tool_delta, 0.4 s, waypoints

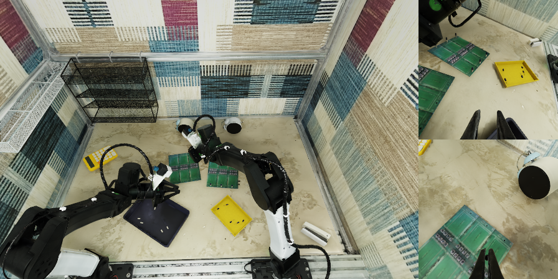R -86 794 592, -57 65 51, 66 0 75, 4. L -132 766 383, 89 40 24, 36 -26 -90, 19. Camera 884, 0 77 63, 100 1 0

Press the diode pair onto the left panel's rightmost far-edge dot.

R499529530492503506496 L484494486514485485499
